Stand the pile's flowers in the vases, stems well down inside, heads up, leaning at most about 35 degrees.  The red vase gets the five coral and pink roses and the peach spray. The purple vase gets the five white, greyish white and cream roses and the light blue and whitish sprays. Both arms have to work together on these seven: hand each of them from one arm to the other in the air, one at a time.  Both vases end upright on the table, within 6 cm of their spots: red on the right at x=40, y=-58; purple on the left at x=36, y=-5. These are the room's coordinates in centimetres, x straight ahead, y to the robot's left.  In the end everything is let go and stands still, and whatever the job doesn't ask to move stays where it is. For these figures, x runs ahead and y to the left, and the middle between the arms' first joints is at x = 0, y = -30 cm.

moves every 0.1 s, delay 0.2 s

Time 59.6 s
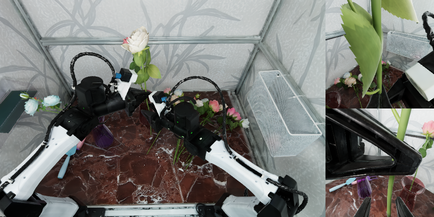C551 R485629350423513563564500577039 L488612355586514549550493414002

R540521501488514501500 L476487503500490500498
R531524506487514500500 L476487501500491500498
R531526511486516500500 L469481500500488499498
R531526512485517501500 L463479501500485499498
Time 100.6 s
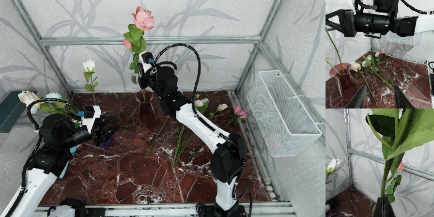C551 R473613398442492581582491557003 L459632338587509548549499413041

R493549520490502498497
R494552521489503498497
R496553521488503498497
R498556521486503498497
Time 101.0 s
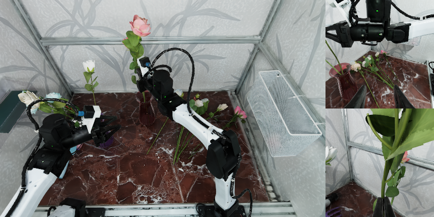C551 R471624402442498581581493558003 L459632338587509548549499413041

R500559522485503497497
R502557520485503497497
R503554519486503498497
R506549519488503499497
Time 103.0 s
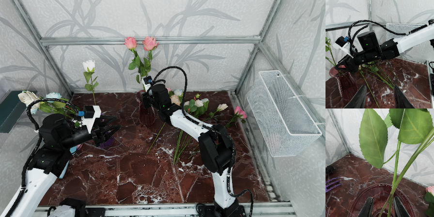C551 R476661403446530579583504555030 L459632338587509548549499413041

R525482469503502503505
R531492475497507503500
R537498481493512504500
R534502487492512503500
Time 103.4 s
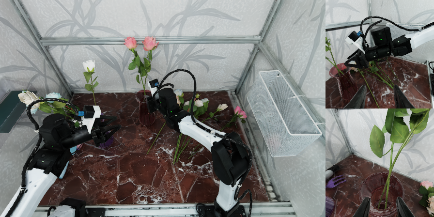C551 R482655394446527580584506555038 L459632338587509548549499413041

R539509489488514502500
R542515489485516502500
R548521486482519501500
R551523485480520501500
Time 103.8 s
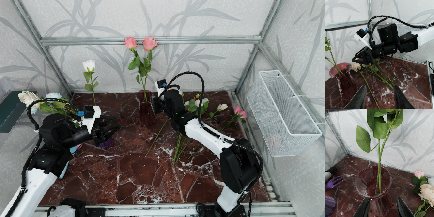C551 R491656392453531583588512545038 L459632338587509548549499413041

R552523484480521501500
R553525483479521501500
R552526482479521501500
R551525481479520501500
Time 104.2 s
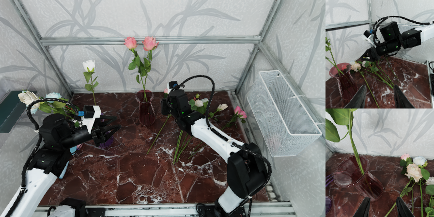C551 R506662390470548583595522523038 L459632338587509548549499413042

R551523481479520501500
R550519481480520502500
R549514482481520502500
R548512482482520502500
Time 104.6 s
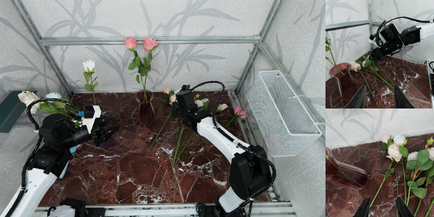C551 R518670387483563576597525501038 L459632338587509548549499413042

R547513481481520501500
R547516481480519501500
R546521480479519501500
R545526480477518501500
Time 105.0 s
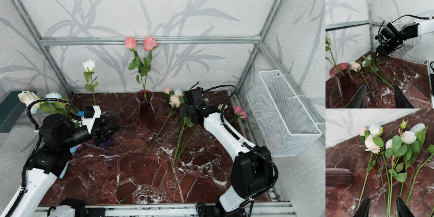C551 R535674383496576565593526475038 L459632338587509548549499413042

R543528478476517501500
R541526478477517502500
R541524477477517502500
R540523476477517502500
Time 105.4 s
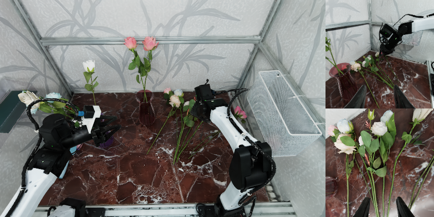C551 R549680381506588548585521452038 L459632338587509548549499413042

R526516479482511502500
R523516479483510501500
R520514479484509501500
R522513482485509501500
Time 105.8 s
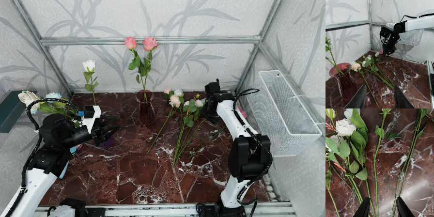C551 R560685378510594533576514437038 L459632338587509548549499413042

R517511483488507501500
R513509483489506501500
R510507485490505501500
R511506487490504501500
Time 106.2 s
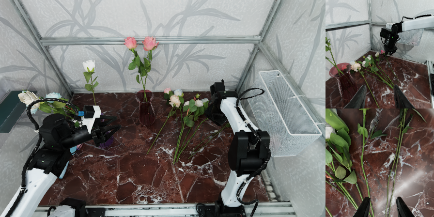C551 R566688376511597521570508429038 L459632338587509548549499413042

R512507486490504500500
R509507485491504500500
R507506486491503500500
R507506487491503500500
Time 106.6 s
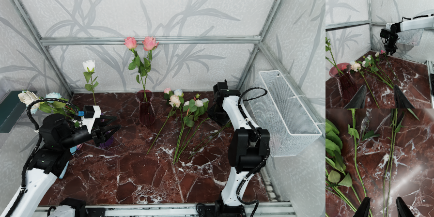C551 R570690375511598516566505425038 L459632338587509548549499413042

R509505488492503500500
R507505487492502500500
R504503487493501500500
R501502488494500500500
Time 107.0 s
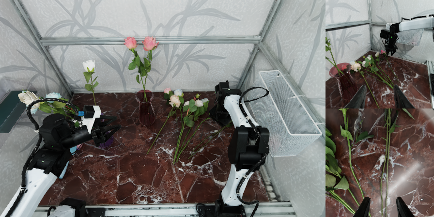C551 R572691375511599512563503423038 L459632338587509548549499413042

R500502489495500500500
R500502489495500500500
R500502489495500500500
R500502491496500500500
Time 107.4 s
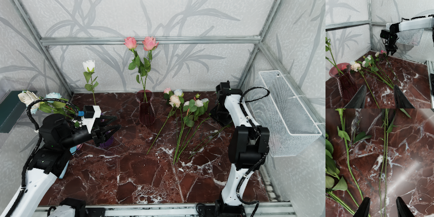C551 R572691375511599511563502422038 L459632338587509548549499413042

R500501494
R500501496
R500501498
hold
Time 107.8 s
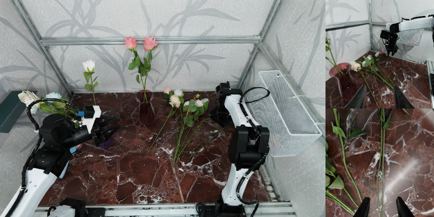C551 R572691372510599508563499422038 L459632338587509548549499413042

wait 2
R504506503
R507512505498500501500
R513522511497501503500
R517530516496500505500
R519532522497499507500
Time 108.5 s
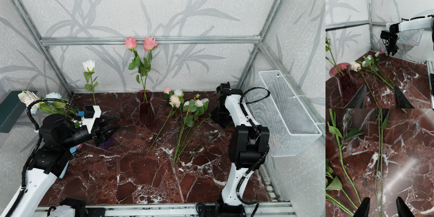C551 R574693372510599505562498422038 L459632338587509548549499413042

R519531526499498507500
R513520522501497506500
R508520518501497505500
R505521515501497504500
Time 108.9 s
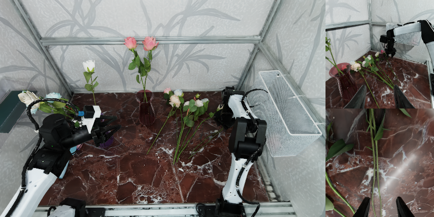C551 R581705376504600498559496420038 L459632338587509548549499413042

R503524514502497503500
R502526511502497502500
R501525509503497501500
R500526505502497501500
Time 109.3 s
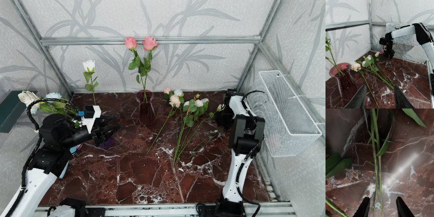C551 R583713380501600497560497420038 L459632338587509548549499413042

R499524503
R499521503
R499514503
R499509503
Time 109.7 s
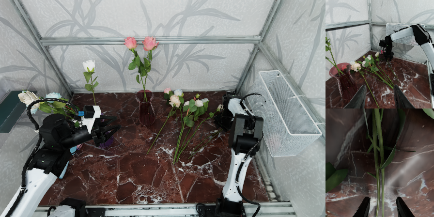C551 R583718380501600498560498420038 L459632338587509548549499413042

R499508501
R499508501
R499508501
R499508501
R499508501501498501461
R499508501500499501461
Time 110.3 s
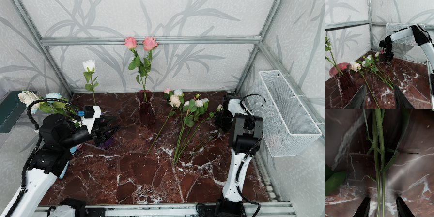C551 R583719381501600498561498421038 L459632338587509548549499413042

R500508498499499500483
R500508497498500500493
R500508497498500500494
R500508497498500500494
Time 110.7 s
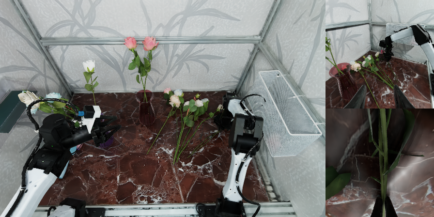C551 R583719382500600500561500421006 L459632338587509548549499413042

R497498495
R495489493
R483477483499500499494
R471464474
R459452463500500498494
R451441464503500497494
R448434468508499497494
R453432472511499496494
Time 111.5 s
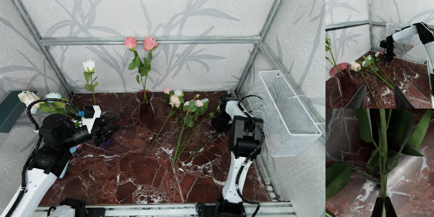C551 R576714374501600497563497422006 L459632338587509548549499413042

R461432483515497495494
R466433492518494495494
R470436500521492495494
R473438503523490495494
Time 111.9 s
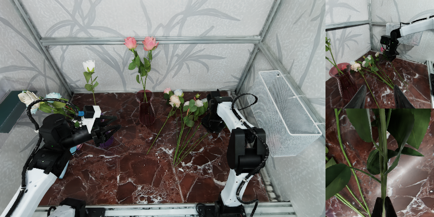C551 R558695367503599511569506428006 L459632338587509548549499413042

R475437506524489496494
R475436510526489496494
R474434512527488496494
R473431514529487496494
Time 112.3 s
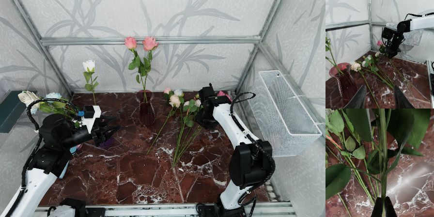C551 R548681367503596529577516439006 L459632338587509548549499413042

R472426516530486496494
R472421518532486497494
R472418518533486497494
R472417517533486498494
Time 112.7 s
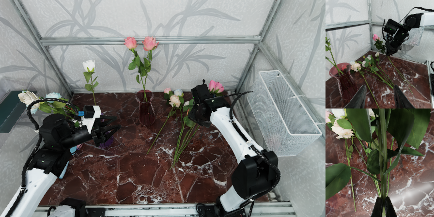C551 R539669370500588548586524456006 L459632338587509548549499413042

R481431513527490499494
R481429512527490500494
R479426511529490500494
R472417511532487500494
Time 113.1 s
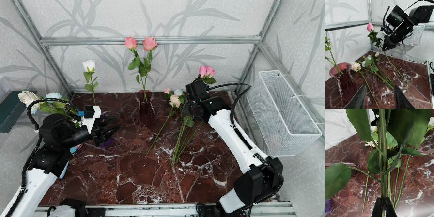C551 R531657373495578563592528473006 L459632338587509548549499413042

R479425508528490501494
R480420509529490502494
R479418508530489501494
R482426505526491502494
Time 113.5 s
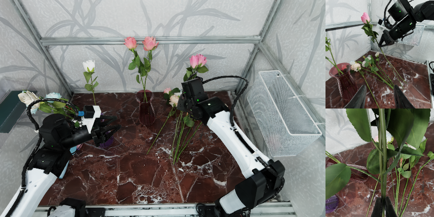C551 R524647377488566574595529489006 L459632338587509548549499413042

R478421505528490502494
R477418505529489503494
R482426503526491503494
R478423503527490503494
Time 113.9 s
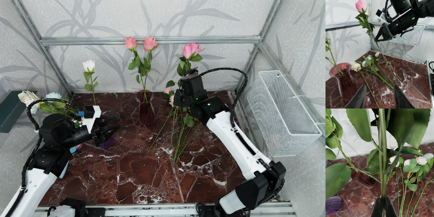C551 R517636379480554582596527505006 L459632338587509548549499413042

R475421503528488503494
R478429501524489504494
R475426502526487504494
R473424501527486503494
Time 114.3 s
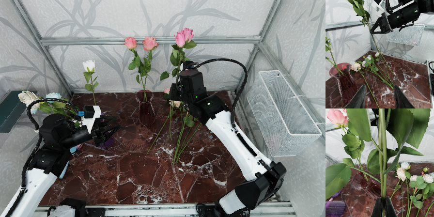C551 R512626382474542587595525517006 L459632338587509548549499413042

R467416502530484502494
R474427498526487503494
R475424495527486504494
R474422494528485503494
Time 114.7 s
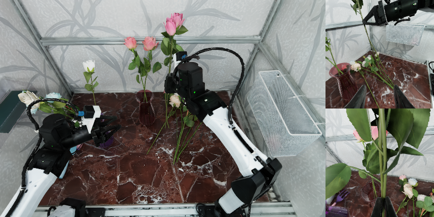C551 R504615385464528589593519532006 L459632338587509548549499413042

R479429493524488504494
R479430492524488504494
R480433489523488504494
R482433489522488504494
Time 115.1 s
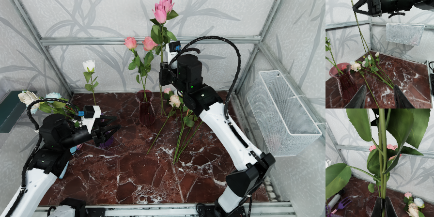C551 R498604388454514588589511544006 L459632338587509548549499413042

R484438487520490504494
R491448485516492504494
R496456484513495505494
R499461484511496505494
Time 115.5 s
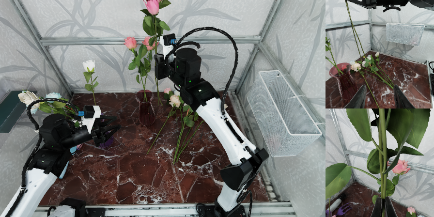C551 R492596390447505585585505553006 L459632338587509548549499413042

R500463484510497505494
R500464485509497505494
R501464485509497506494
R501466486508498505494
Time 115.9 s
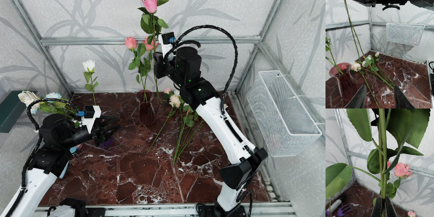C551 R491594390445503584584503555006 L459632338587509548549499413042

R501476489506499504494
R502485491503499502494
R503493495
R504496496
